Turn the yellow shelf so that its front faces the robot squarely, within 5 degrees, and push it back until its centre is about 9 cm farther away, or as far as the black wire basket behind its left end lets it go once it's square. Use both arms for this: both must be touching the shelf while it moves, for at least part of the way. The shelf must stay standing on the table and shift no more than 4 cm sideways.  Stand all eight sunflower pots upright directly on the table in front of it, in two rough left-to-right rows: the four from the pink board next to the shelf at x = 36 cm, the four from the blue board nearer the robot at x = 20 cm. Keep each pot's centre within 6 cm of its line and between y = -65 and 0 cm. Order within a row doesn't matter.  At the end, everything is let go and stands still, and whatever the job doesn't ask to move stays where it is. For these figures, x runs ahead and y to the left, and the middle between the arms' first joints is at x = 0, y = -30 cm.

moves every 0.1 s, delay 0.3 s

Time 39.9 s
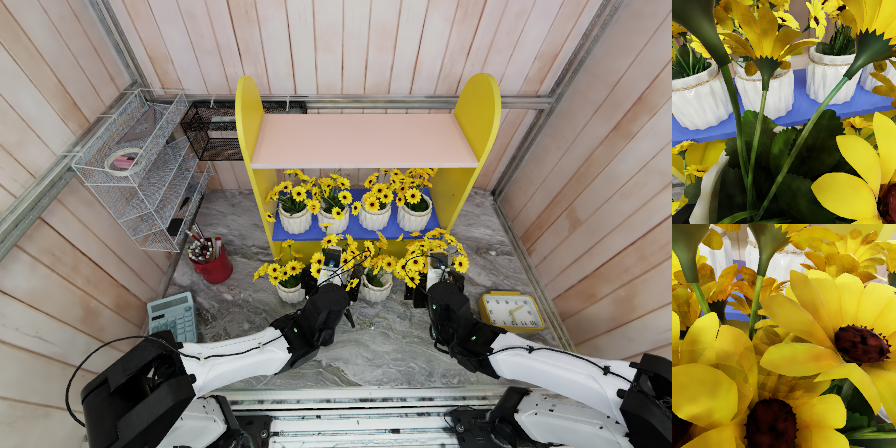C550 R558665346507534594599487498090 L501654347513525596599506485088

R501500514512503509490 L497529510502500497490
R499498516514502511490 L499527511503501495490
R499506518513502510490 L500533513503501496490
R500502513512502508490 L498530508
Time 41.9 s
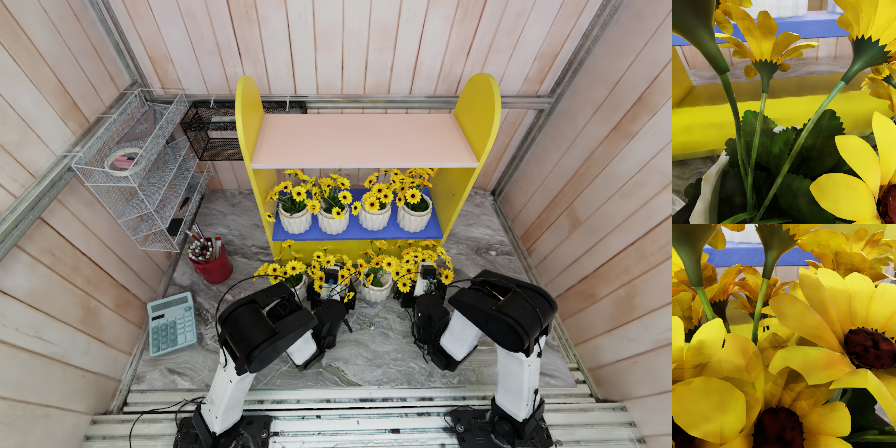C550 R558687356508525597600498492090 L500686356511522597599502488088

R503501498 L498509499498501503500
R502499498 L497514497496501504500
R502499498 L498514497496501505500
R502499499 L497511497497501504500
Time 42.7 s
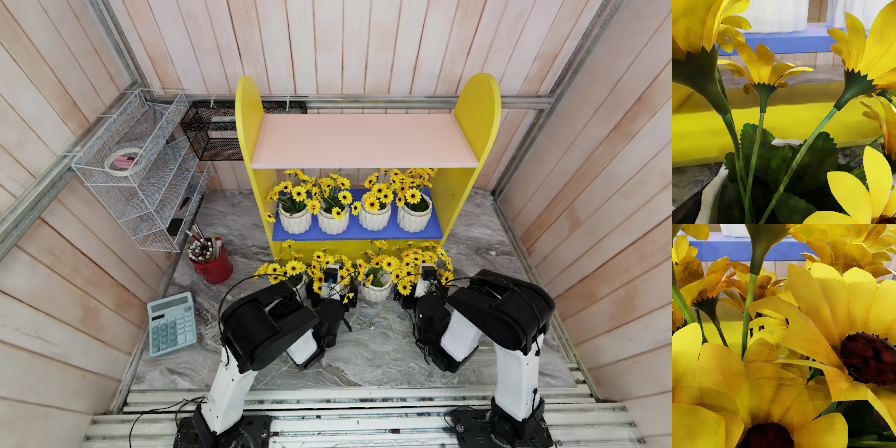C550 R559687355508525597600497492094 L500685356512520597599500488093

L499502498
hold
hold
L501499500
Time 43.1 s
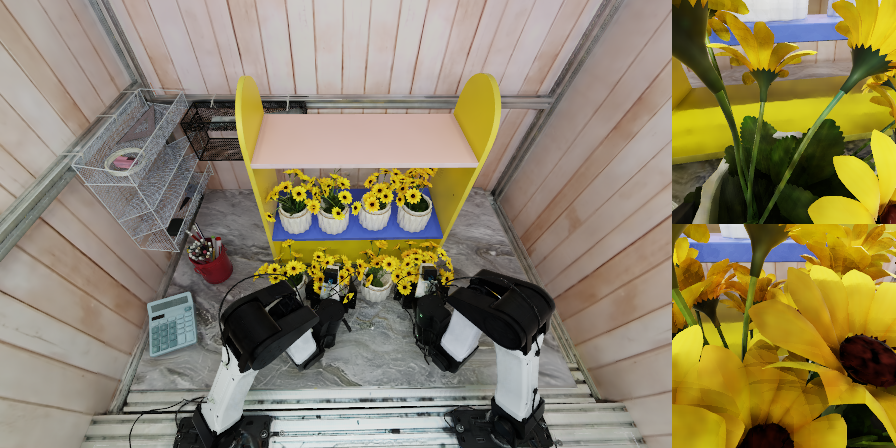C550 R559687355508525597600497492094 L500687356512521597599502487093

L501498500
L501498500
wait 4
R500494491499500500500 L499493492499500499500
R499488482497500501500 L498487483497500499500
R498479473495500501500 L496477474496500499500
R495471469495500502500 L497468470496499498500
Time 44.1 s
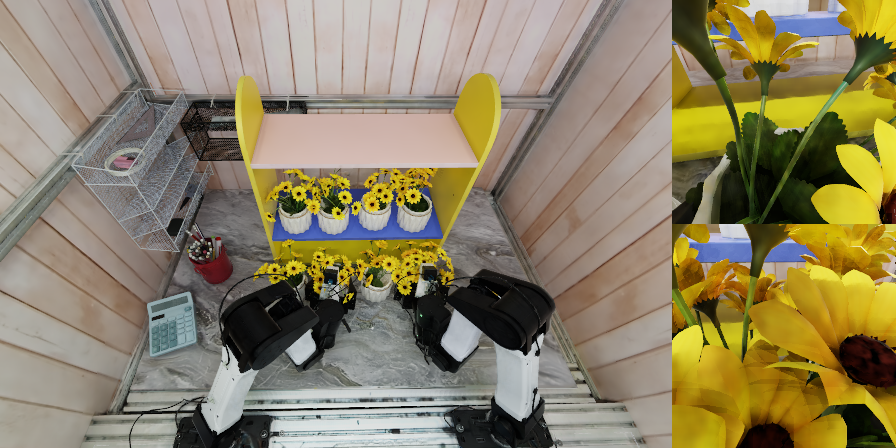C550 R559687355508525597600496492094 L499687356512522597599503487093

R495463472494500501500 L496458475495497498500
R499463476491500498500 L493455480494495500500
R503460483490499496500 L491451487493494502500
R502457489489498494500 L492448493493494503500
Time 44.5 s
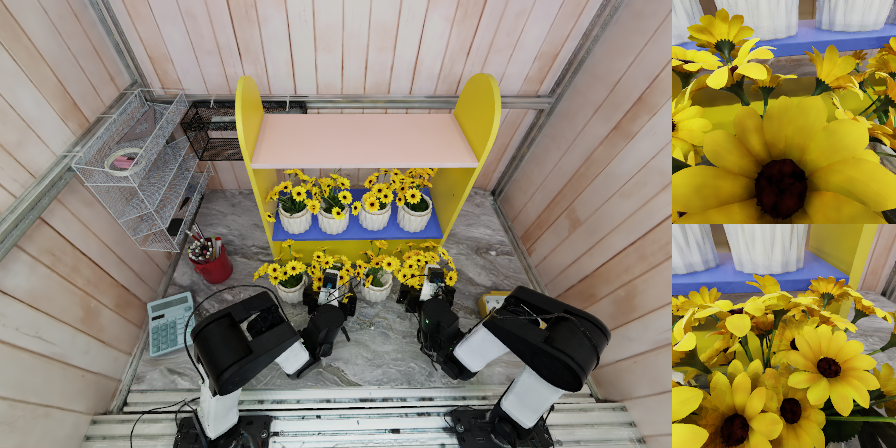C550 R558675348506524597600501493094 L500677347515525596599501484093

R499457497487496493500 L494447500492494504500
R498458502486495492500 L494447503491494505500
R496476513486493493500 L493465512490494506500
R497493519487493494500 L491483518490494506500
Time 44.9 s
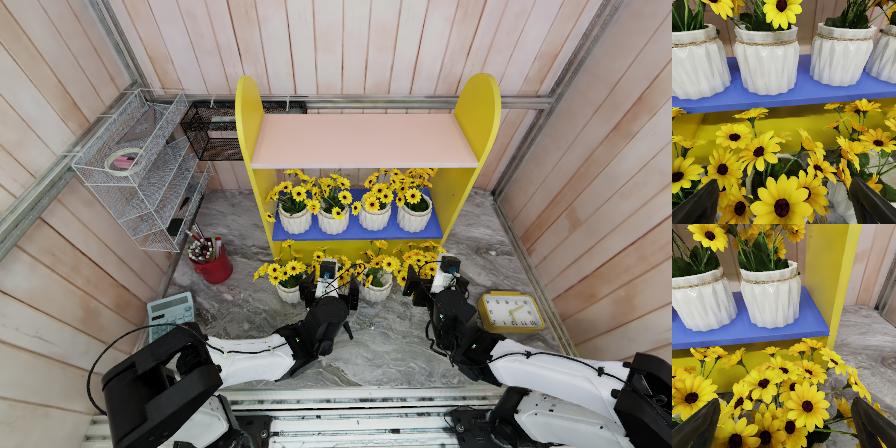C550 R558657345506525597600504493094 L500659345513526596599498487093

R495505520488492494500 L490498521490494505500
R491505517490491496500 L493503520491495504500
R489496512495491499500 L498501515493497502500
R490491511498492500500 L500498513496498500500
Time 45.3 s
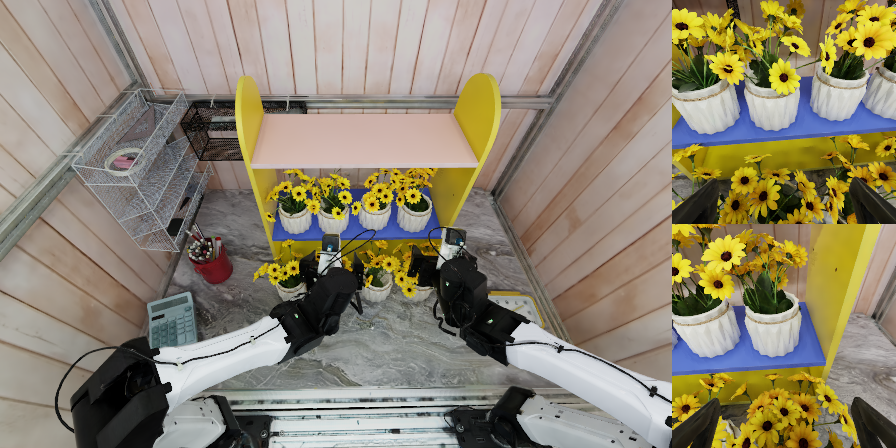C550 R559646351506533594600500494094 L500645349507531595600500492093

R490492510499493501500 L499497512497498498500
R491493511499494501500 L499498512498498498500
R492492510499495501500 L500497512499498497500
R492490510500495501500 L501495511499498497500
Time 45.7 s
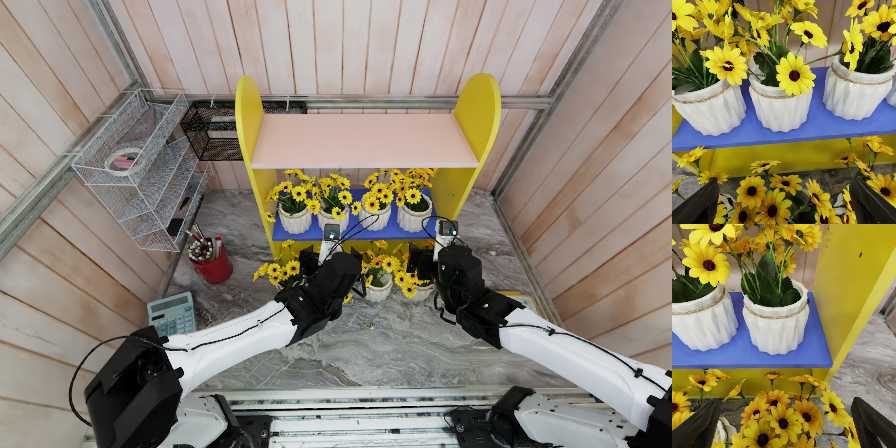C550 R559649355503539592600496499094 L499647354503538592600504495093

R492489510501495501500 L501494512499498497500
R492490509501495501500 L501493512500498497500
R492489507501496502500 L500493509500498497500
R492486505502496502500 L500494506500498497500
